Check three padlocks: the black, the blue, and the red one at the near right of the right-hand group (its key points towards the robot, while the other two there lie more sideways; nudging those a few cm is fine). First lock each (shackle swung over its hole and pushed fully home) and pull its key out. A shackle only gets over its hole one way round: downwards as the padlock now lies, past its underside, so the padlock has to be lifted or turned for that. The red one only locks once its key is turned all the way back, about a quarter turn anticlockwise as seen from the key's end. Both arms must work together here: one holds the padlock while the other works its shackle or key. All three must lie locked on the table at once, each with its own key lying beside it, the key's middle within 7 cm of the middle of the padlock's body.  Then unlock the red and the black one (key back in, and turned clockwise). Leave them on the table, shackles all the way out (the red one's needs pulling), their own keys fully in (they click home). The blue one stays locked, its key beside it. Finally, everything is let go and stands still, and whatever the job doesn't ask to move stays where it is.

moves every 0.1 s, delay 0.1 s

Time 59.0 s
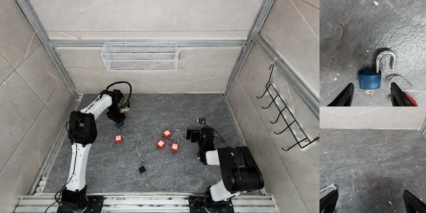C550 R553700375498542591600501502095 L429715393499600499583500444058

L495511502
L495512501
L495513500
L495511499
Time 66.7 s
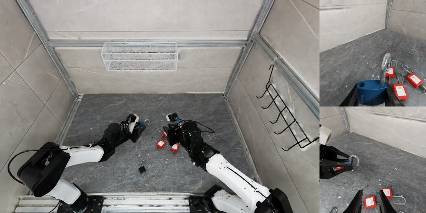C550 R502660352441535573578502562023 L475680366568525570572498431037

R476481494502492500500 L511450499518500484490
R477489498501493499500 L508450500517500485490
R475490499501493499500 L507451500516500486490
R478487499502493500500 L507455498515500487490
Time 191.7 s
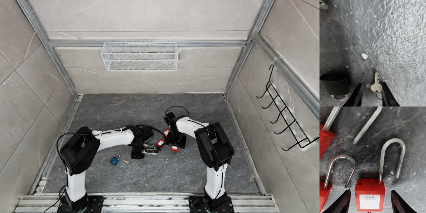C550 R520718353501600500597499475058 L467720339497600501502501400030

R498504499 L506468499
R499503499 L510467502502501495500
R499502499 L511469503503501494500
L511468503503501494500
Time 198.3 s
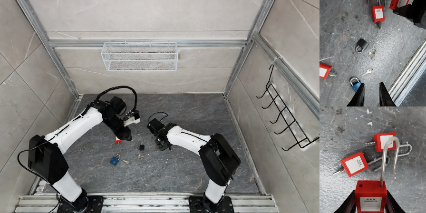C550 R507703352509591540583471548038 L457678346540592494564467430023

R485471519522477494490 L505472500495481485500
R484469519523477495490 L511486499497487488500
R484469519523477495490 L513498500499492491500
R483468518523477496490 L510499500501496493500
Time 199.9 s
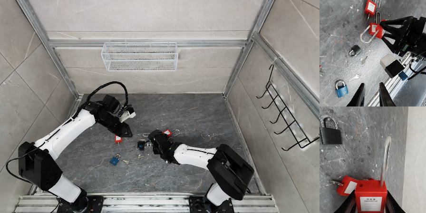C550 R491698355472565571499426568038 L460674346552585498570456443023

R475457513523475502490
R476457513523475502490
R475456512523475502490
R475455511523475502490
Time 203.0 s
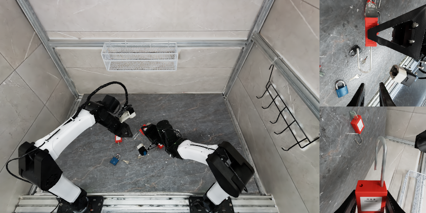C550 R475682359429541557457410511038 L460674346552585498570456443023

R500503500
R500503500
R500503500
R500503500
R500503500
R500502500
R500503500
R500503500 L503505500
R501503499 L506510500
R501503499 L509515500499499500500
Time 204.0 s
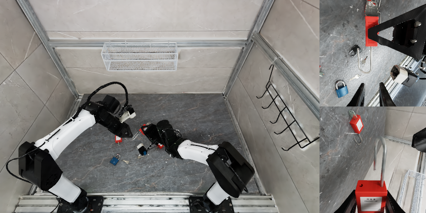C550 R475682360429541557457410511038 L460675346552585498569456443023

R501503499 L510516501
R501503499 L511517502
R501503499 L510516503
R500502500 L508511504501497499500
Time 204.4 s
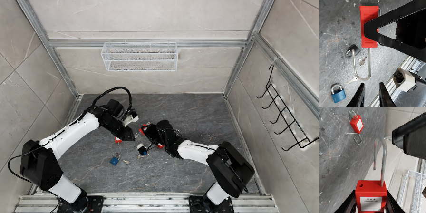C550 R475682359429541557457411511038 L463681344551586496569456442023

R500502500 L507509505501497499500
R500502500 L507507505501497499500
L507508504
L507508503
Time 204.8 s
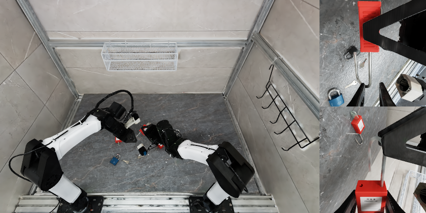C550 R475683359429542557456411511038 L465684344552586497569456442023

L506508503
L506508503
L505506503
L504504503
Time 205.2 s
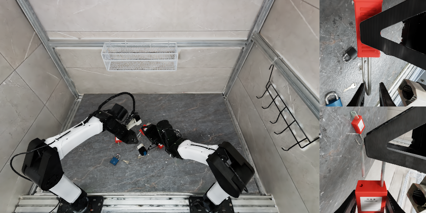C550 R475683359429542557456411512038 L466686344552586497569456442023

L502501503
L501500503
L501500502
L501500502
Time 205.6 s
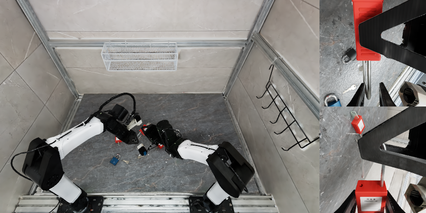C550 R475683359429542557456411512038 L466687344552585498569456443023

hold
hold
hold
hold
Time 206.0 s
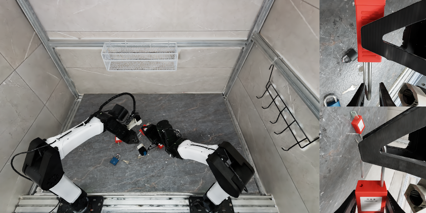C550 R475683359429542557456411511038 L467687345552585498570456444023

hold
L499501501
L498501502
L498501502500500500476
L498501501500500500476
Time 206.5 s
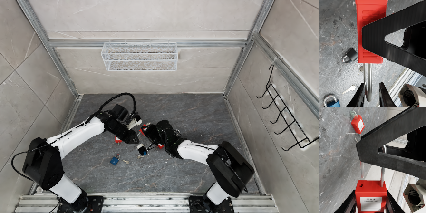C550 R475683359429542557456411511038 L466687345552586498571456444008

L499499501500501500492
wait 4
L501498499
hold
L500498499
hold
L500498499
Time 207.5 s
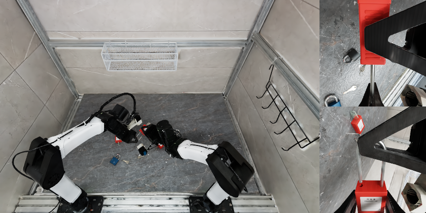C550 R475683360429542557457411512038 L466688345551586498571457444002

L500498499
L500498499
L500498499
hold
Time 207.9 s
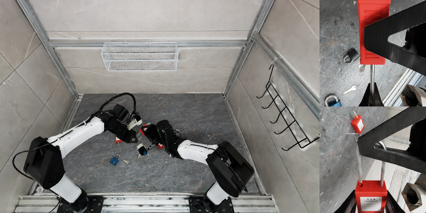C550 R475683360429542557457411512038 L466687345551586498570457444002

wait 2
R499501497 L504497504501500499498
R498502495499498500490 L507495509502500498498
R494506489498495499490 L512491518505499496498
R492509484496492499490 L517486527509499494498
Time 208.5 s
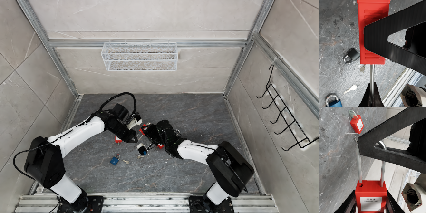C550 R475682360429541558457410512038 L467687346551586497570457443002

R487512475495489499490 L520481534512499491498
R482516466492485498490 L523475540516499488498
R480518462491483498490 L523473541517499486498
R478520457491481498490 L525470543518499484498
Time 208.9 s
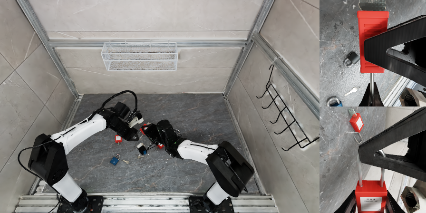C550 R476683360430541558457410513038 L468687347551586496569456442002

R478519457491480498490 L524469543519498485498
R477519457491480499490 L524469542520497487498
R477519457491480499490 L524468543521496488498
R477519457491480499490 L524468543522496490498
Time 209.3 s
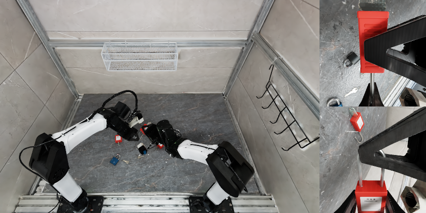C550 R476683360430541559457410513038 L468687348552586496568456442002

R477519457491480499490 L524468544524495491498
R477519457491480499490 L523468545525494492498
R481520460490482498490 L521470542522495491498
R482519461491482498490 L521470542521496489498
R482518462491482499490 L521469542520497487498
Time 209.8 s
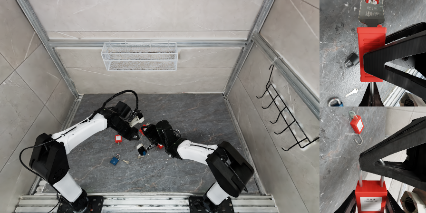C550 R475683359430542558457410512038 L468687348550586498570458442002

R482518462491482499490 L521470541520497487498
R486515471493486499490 L518476532516497489498
R490512478495489499490 L515482525512498491498
R492510483496491499490 L513486521509498492498
R492510483496491499490 L513486520509498492498
R495508487497493499490 L511489516507498494498
R497506490498495499490 L509491513506498495498
R498505493498496499490 L508493510505498495498
R500504495499497499490 L507494508503498496498
R501503497 L505496506502498497498
R502502499500499499490 L504497504501498497498
R503501502500500499490 L503499501500498498498
R504500503 L502500500
R504500503 L502500500
R504500503 L502500500
R504500503 L502500500
R504500503 L502500500
R503500502 L502500500
R502500501 L502500500
L502499501
R501499501 L501498501
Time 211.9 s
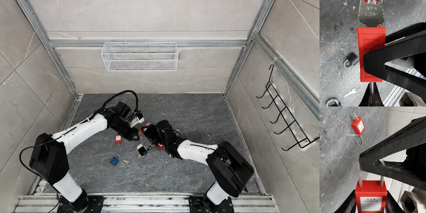C550 R475683359429543556457411513038 L469687348552586497570456443002

R501498502 L500498502
R501498501 L500497502
R500498501 L499497502
R500498501 L499498502
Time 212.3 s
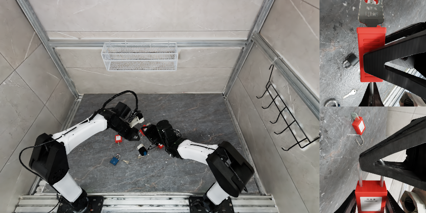C550 R475683359429543556456411512038 L469687348552585497570456443002

L499498502
L500498501
hold
hold
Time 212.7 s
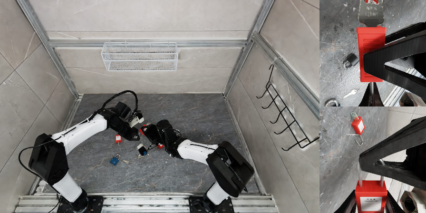C550 R475683359429542556456411511038 L469687348552585498570456443002

hold
L500499501500500500521
L500499501500500500521
L500500501500500501515
hold
R500498501 L500502501
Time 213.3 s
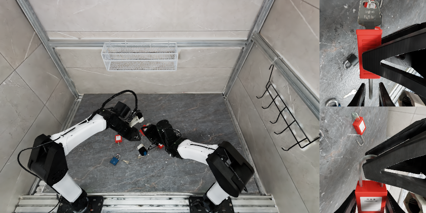C550 R475683359429543556455411512038 L469686348553585499570456443022

R500498501 L499502501
R500498501 L497498501
L494494501
R500497500499501504490 L489486500
R500496500497501506490 L483480499500500501500
R500493500493502510490 L481476499505500498518
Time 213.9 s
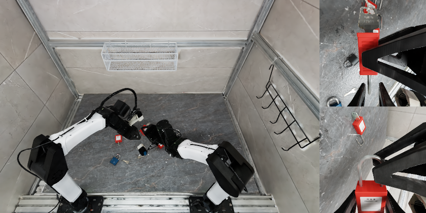C550 R475683359429542556457411513038 L467682349552585499570456444022

R501491500490503514490 L481474497510501495518
R500489499486503519490 L488479495514501493510
R499486498484502522490 L493490495516502492500
R499485496482502524490 L499499498517502492500
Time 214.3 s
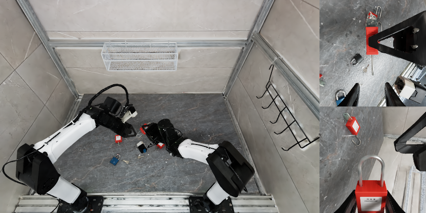C550 R476681361427539556469408524038 L462674348557582511569460440040

R499483495482502524490 L503500504518502491500
R499482494482502525490 L504497508520501490500
R498482495481501525490 L505494509522501489500
R499482495481501526490 L505492510523501489500
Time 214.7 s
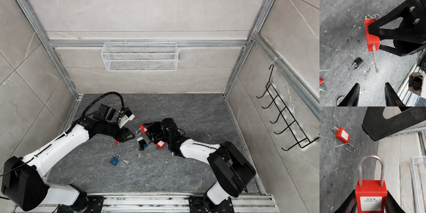C550 R476678361422532554491409541038 L462676347562575523567464434040

R499483496481501526490 L505491510523501489500
R499483495481501525490 L506490511523500488500
R499483495481501525490 L505489510523500488500
R499482496481502525490 L505488510524500488500
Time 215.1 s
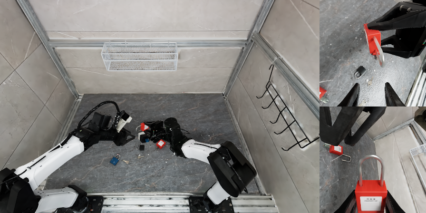C550 R476673361418523552512418556038 L462676347569564535564471428040

R500483496481502525490 L505486510524500488500
R500484497481502525490 L505485510524499488500
R501484497481502525490 L505484510524499488500
R501484498481502525490 L504483509525499488500
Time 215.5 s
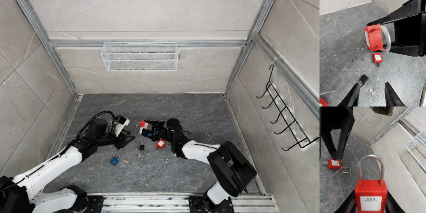C550 R476669361416514553532434568038 L462675348574550546562479424040

R501485498481502525490 L503483509526499488500
R501486499481502525490 L502481509526498488500
R502488499481502525490 L502479508526498487500
R502490500480503524490 L502477508527498487500
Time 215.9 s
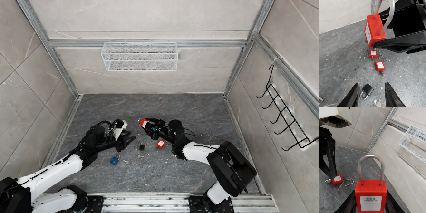C550 R477663360416503554547455576038 L462675349577534554561487421040

R502492501480503524490 L501478507527498487500
R502493502479504523490 L501480507526497488500
R502494502479504523490 L501480506526497487500
R501495501480504522490 L505477508527497487500
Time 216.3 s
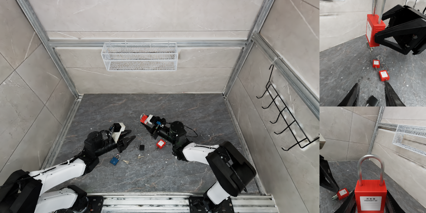C550 R478659361418495557557481580038 L463675350578517560561496421040

R501496502481504521490 L509475509527498487500
R502499502485503516490 L512472510523498489500
R502502502489502512490 L511470508519498490500
R502505502492502508490 L510470507515498492500
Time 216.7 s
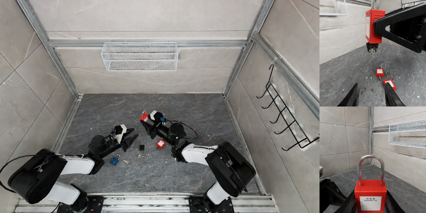C550 R478656361421489560561502580038 L467675353579503561561503421040

R501507501494501505490 L508473508513498493500
R500508501495501503490 L507480508509498495500
R499509501497501502490 L504487506507498497500
R499509500 L505489505505498497500
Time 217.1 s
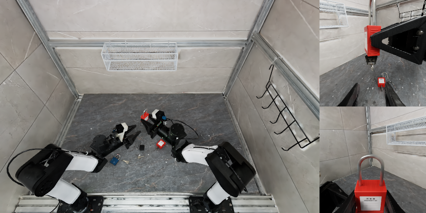C550 R478655361422488562561508579038 L469670355579496561561506421040

R499509500 L506491506505498498500
R499508500 L507492507504499498500
R500503500 L505492506504499498500
L503493504504499498500
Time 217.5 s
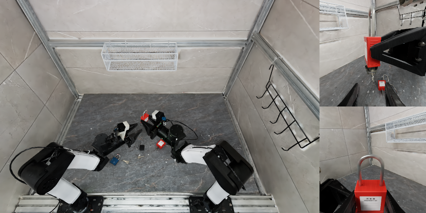C550 R478658362423489562562509578038 L471669357579494561562507421040

L502495502503499498500
L501496501503499499500
L501495501504499498500
L501495501504499498500
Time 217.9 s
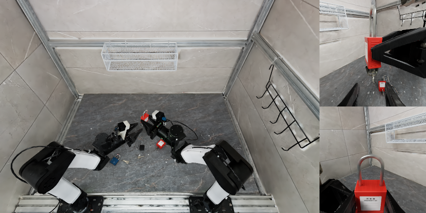C550 R478657361423488562562509578038 L471669357579494561562507422040

L501495501503499499500
L500494500503499499500
L500494500
L500496500
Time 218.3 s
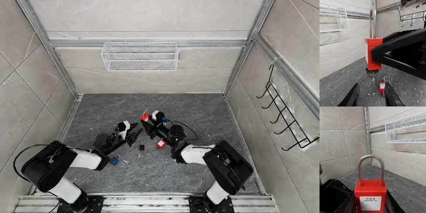C550 R478657361423488562562509578038 L472668358578492562562507422040

hold
hold
hold
hold
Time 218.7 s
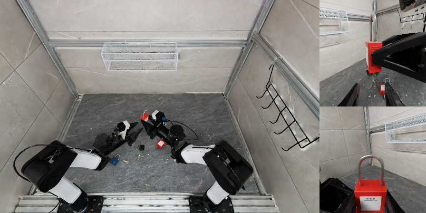C550 R478657361423488562562509578038 L472668358578491562563508423040

L504501502
L507500505
L510500507
L509504508
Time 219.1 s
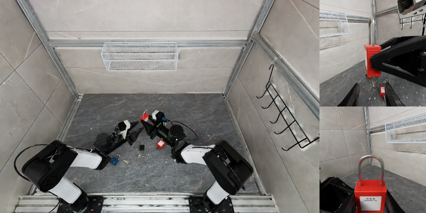C550 R478657361423488562562509578038 L473666358578489561562509422040

L508507508497500502500
L507508508496500502500
L505509506496500502500
L505510505496500502500
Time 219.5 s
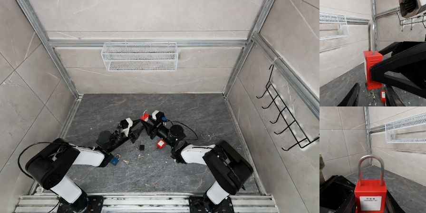C550 R478657361423488562562509578038 L476664360578488561562510422040

L506512505496500502500
L506511505496500502500
L504510504496500502500
L501509503496499502500
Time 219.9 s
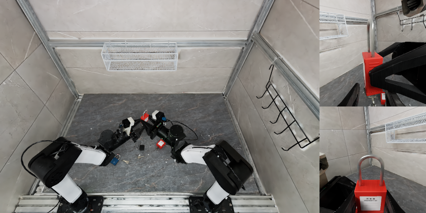C550 R478657361423488562562509578038 L477665361578488561562510422040

L500510502496499502500
L500510502496500502500
L501509501497500502500
L501508501497500502500
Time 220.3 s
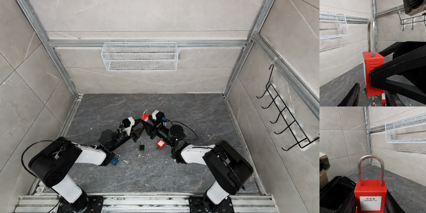C550 R478657361423488562562509578038 L477665362578489562563509422040

L500507501
L500505501
L500502500
hold
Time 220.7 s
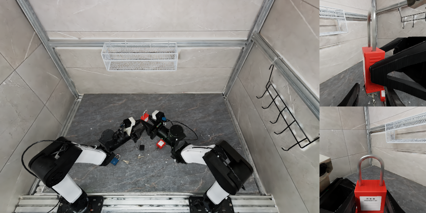C550 R478657361423488562562509578038 L477667362578492562562508422040

hold
L500499500501500500494
L500499500501500500494
L500499500500500500488
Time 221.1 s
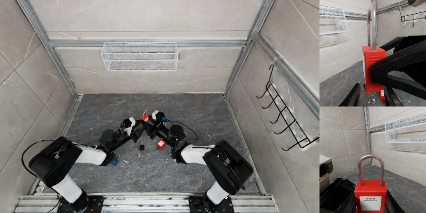C550 R478657361423488562562509578038 L477667362578492562562508422035

L500499500500500500488
L500499500500500500488
L500499500500500500488
L500499500500500500488
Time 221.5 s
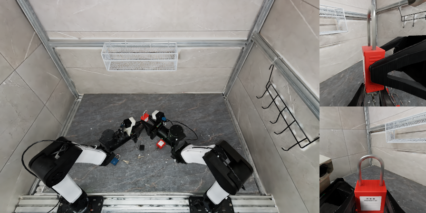C550 R478657361423488562562509578038 L477667362578492562562508422022

L500499500500500500494
L500499500500500499494
L500499500500500499494
L500499500500500500504
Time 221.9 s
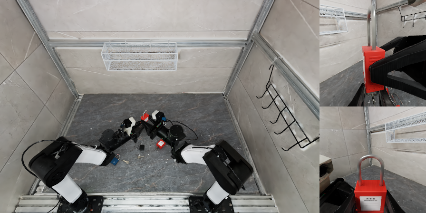C550 R478658361423488562562509578038 L477667362578492562562508422022

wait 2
R500500500501493500490 L500499500500507500500
R500500500502486500490 L500499500499514500500
R497500498503479500490 L502499498498521500500
R496501498504476499490 L501500498497523500500
R494501497504474499490 L500501497496524500500
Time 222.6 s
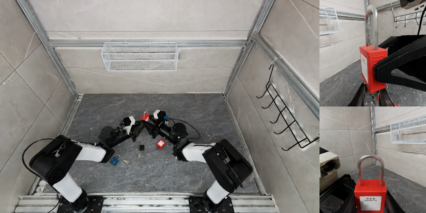C550 R479657362415487551550507586038 L478667362587494550550508414022

R494500496504473499490 L500500495496525500500
R495501495504473499490 L501500494495526500500
R495502494503473499490 L501501493495526500500
R496503493503472499490 L501502492494527500500
